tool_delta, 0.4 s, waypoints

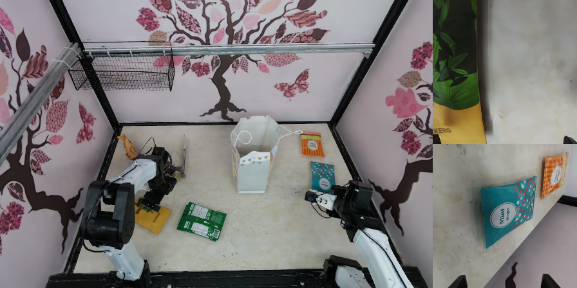R 429 771 403, 18 66 73, 16 -75 64, 59. L -214 836 420, 0 100 -1, 40 1 92, 93. Camera 884, 0 76 64, 100 0 0

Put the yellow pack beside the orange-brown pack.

R500500500500500500501 L522464486500500500501
